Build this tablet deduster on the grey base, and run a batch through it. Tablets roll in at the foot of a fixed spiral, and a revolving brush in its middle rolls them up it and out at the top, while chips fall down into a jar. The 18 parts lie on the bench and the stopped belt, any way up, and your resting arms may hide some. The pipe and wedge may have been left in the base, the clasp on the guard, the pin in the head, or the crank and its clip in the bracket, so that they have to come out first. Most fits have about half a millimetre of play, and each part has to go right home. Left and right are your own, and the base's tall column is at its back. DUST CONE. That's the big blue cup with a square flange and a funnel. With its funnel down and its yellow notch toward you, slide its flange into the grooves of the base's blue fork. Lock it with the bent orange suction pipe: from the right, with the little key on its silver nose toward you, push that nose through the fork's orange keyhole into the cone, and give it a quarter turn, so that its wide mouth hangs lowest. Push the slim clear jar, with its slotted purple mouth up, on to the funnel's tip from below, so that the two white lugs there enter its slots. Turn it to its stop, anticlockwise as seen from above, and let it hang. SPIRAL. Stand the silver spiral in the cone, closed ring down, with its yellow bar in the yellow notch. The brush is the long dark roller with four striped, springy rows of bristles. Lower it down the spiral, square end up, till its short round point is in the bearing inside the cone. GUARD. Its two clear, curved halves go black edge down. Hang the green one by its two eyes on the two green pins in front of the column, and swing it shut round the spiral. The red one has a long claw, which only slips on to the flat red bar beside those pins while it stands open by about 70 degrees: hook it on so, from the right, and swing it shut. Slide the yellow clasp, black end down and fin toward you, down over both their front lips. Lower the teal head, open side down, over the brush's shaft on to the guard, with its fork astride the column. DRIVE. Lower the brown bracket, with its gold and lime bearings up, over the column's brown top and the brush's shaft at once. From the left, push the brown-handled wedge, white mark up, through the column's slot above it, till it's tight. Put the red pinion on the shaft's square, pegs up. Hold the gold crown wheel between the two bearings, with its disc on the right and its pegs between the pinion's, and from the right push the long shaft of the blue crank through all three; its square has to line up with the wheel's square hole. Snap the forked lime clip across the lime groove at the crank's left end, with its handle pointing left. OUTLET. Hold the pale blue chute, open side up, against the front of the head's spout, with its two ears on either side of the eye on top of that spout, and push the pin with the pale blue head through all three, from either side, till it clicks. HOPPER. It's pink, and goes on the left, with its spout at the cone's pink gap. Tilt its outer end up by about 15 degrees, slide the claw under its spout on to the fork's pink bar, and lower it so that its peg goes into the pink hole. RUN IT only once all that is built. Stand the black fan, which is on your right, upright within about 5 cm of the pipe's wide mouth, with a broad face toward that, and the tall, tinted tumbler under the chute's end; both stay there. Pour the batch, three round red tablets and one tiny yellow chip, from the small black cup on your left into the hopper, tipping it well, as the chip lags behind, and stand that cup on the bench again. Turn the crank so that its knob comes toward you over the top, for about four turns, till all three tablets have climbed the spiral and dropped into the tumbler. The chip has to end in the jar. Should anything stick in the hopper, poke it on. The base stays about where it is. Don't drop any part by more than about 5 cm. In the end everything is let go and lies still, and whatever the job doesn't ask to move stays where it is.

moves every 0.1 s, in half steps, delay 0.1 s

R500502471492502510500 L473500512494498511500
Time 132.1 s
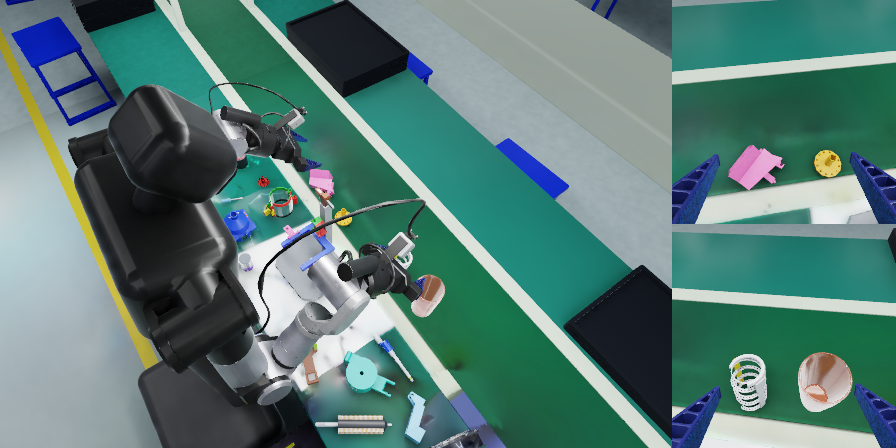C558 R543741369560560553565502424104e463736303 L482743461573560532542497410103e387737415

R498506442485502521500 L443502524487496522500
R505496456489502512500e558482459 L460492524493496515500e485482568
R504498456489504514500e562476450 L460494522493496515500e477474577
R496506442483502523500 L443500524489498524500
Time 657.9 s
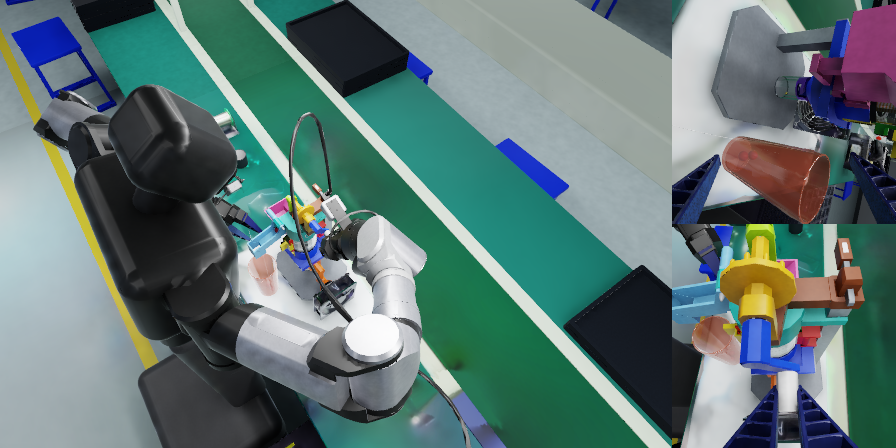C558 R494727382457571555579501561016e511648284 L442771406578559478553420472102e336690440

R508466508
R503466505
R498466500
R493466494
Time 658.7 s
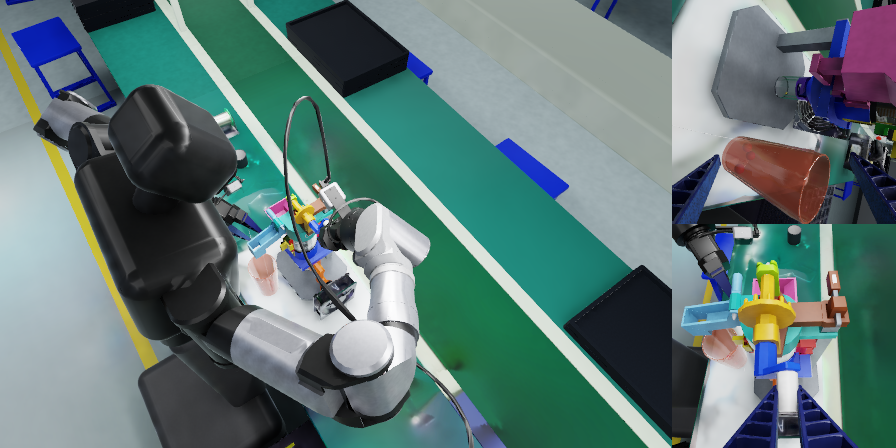C558 R491715380457571556579500561016e508645280 L442771406578559478553420472102e336690440

R476494480
R476500480
R475508482
R477514483
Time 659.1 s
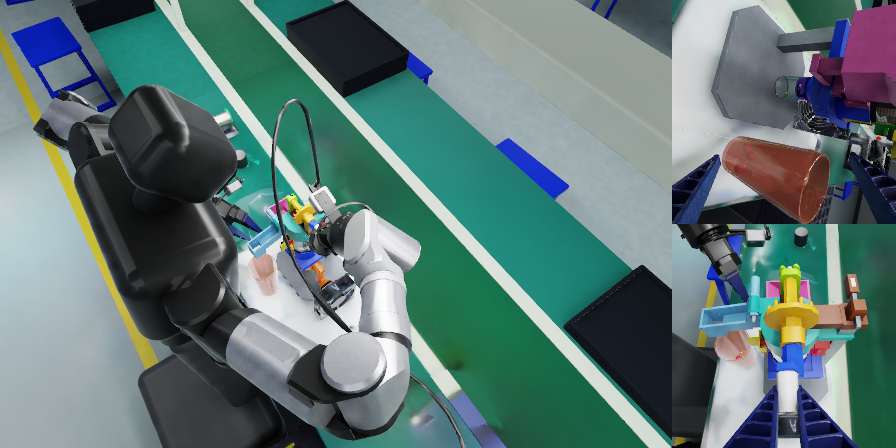C558 R486716376457571556579500561016e506644276 L442771406578559478553420472102e336690440

R481520484
R483524486
R490526492
R495530495
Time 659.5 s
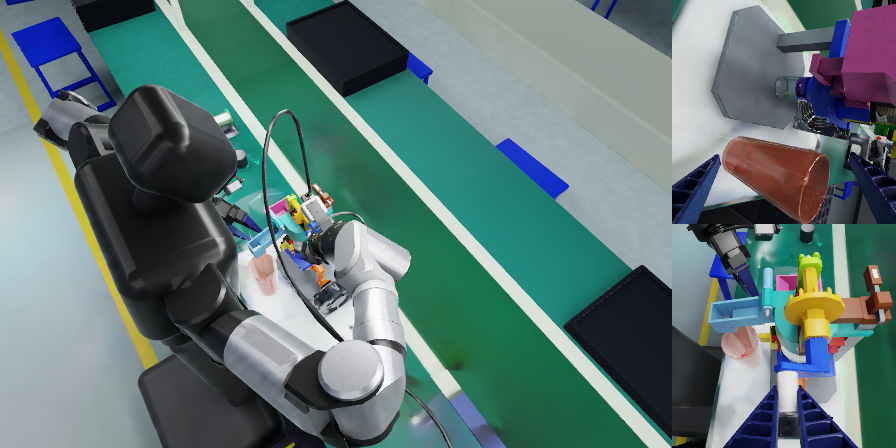C558 R483720374457571556579500561016e505645275 L442771406578559478553420472102e336690440

R500530498
R503530503
R509526506
R511520506
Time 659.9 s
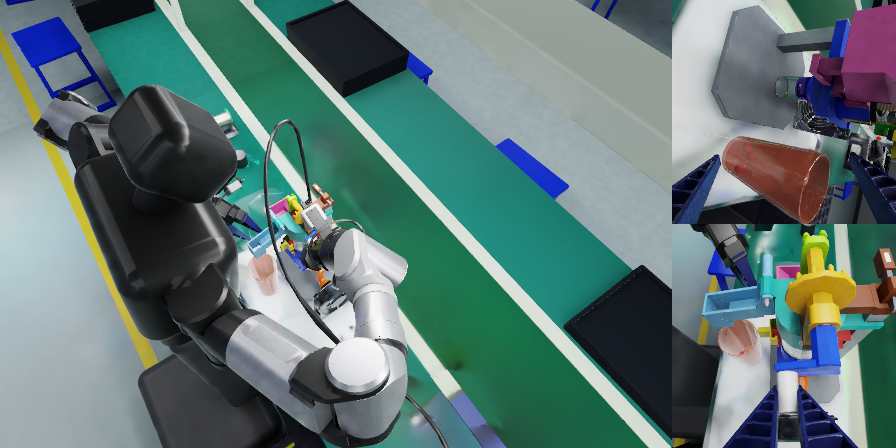C558 R484726375457571556579500561016e507647276 L442771406578559478553420472102e336690440

R511516506
R507510504
R507506504
R507506506
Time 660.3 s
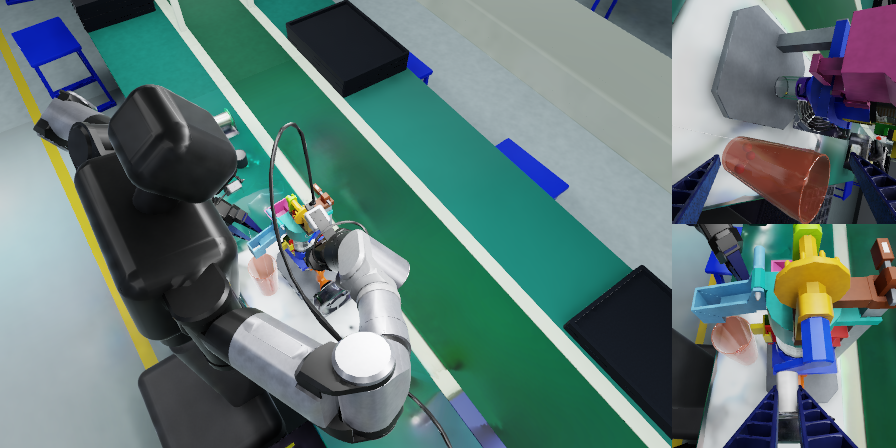C558 R485728376457571556579500561016e508648278 L442771406578559478553420472102e336690440

R509504506
R509504506
R509504506
R507504506
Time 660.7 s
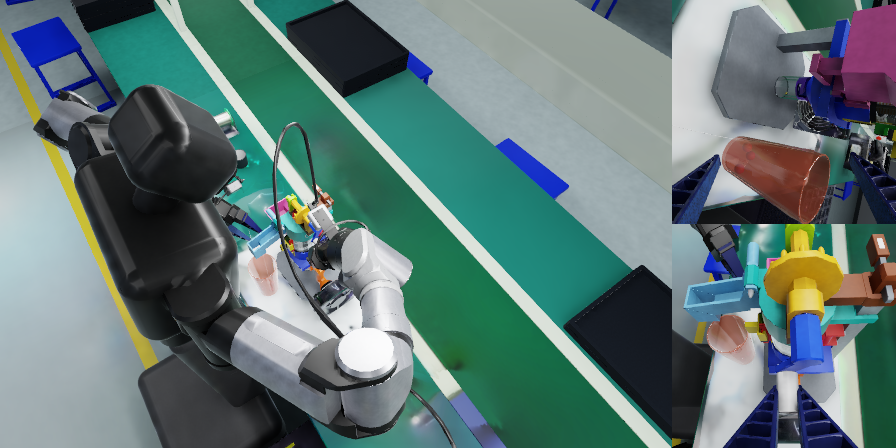C558 R487729377457571556579500561016e509648279 L442771406578559478553420472102e336690440

R503502503
hold
hold
hold
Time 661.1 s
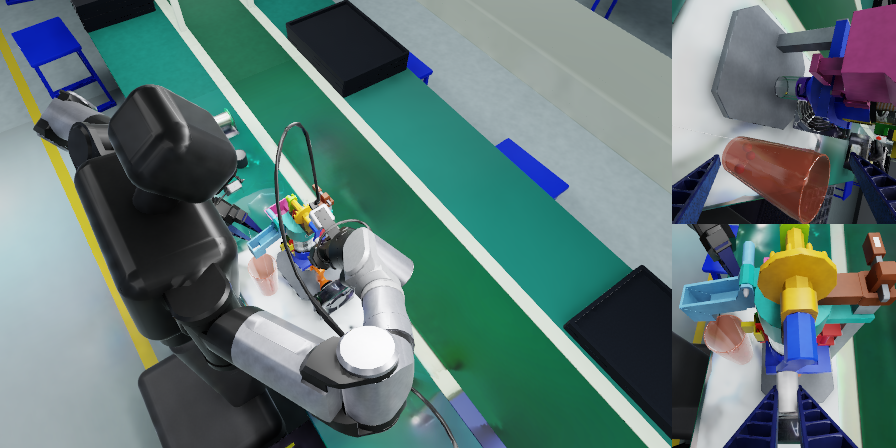C558 R487730377457571556579500561016e509648280 L442771406578559478553420472102e336690440

R500500500500500500514
R500500500500500500512
R500500500500500500510
hold
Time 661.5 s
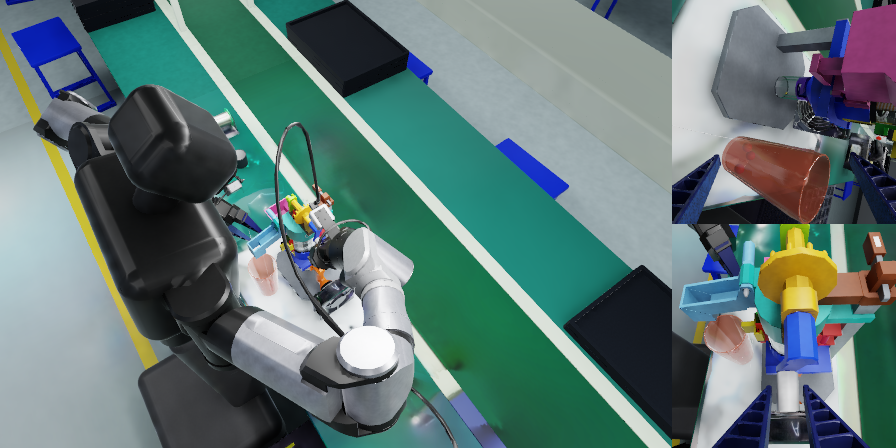C558 R487730377457571556579500561026e509648279 L442771406578559478553420472102e336690440

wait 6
R506490493
R511482486
R520470482
R523466478
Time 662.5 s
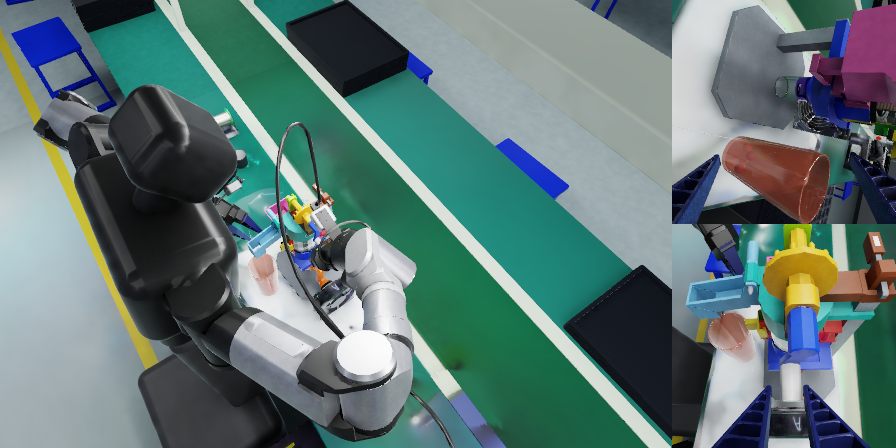C558 R489727374456571555579501561026e507647277 L442771406578559478553420472102e336690440

R528462475
R528460473
R518474485
R509490498
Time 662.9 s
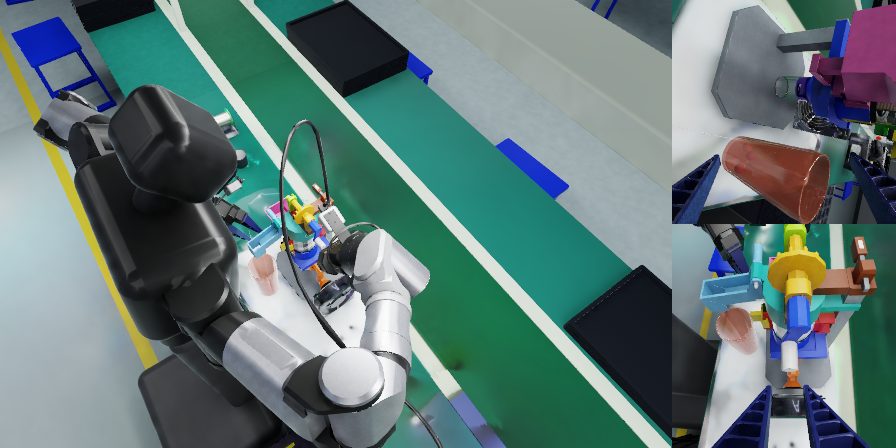C558 R493720370457571556579500561026e504646272 L442771406578559478553420472102e336690440

hold
hold
hold
hold
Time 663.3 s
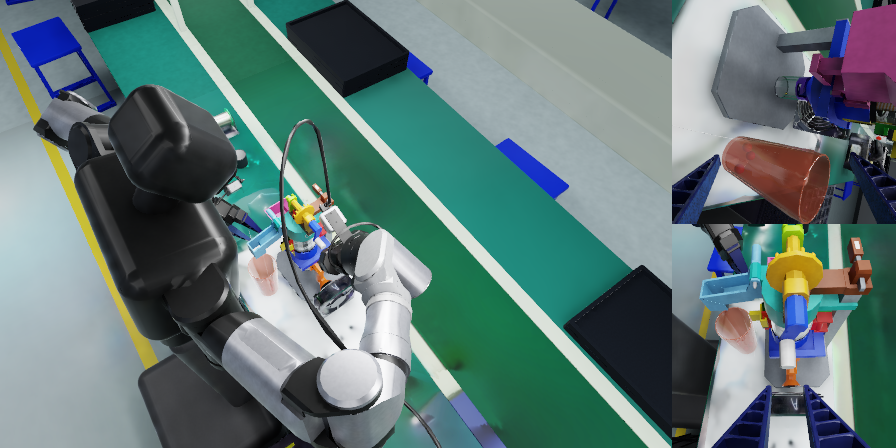C558 R493720370457571556579500561026e504646272 L442771406578559478553420472102e336690440

hold
hold
hold
hold
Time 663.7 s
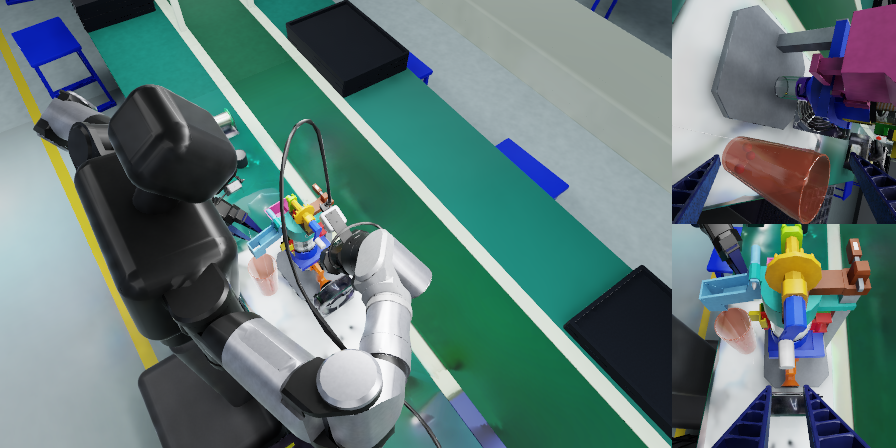C558 R493720370457571556579500561026e504646272 L442771406578559478553420472102e336690440

hold
hold
hold
hold
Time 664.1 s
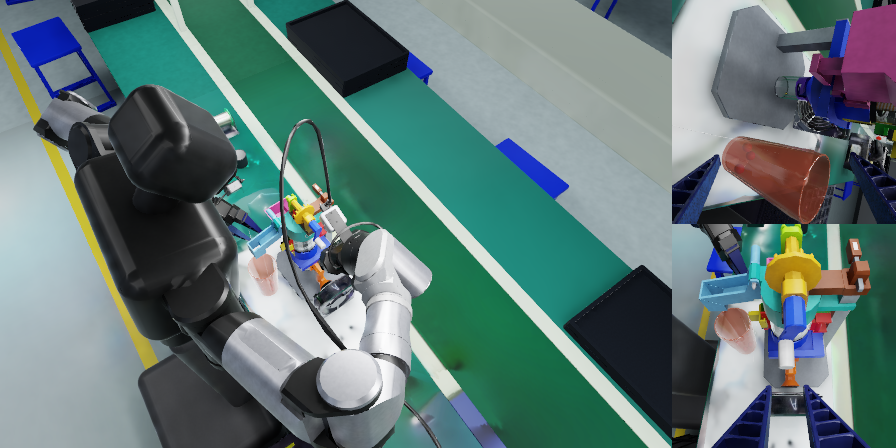C558 R493720370457571556579500561026e504646272 L442771406578559478553420472102e336690440

done
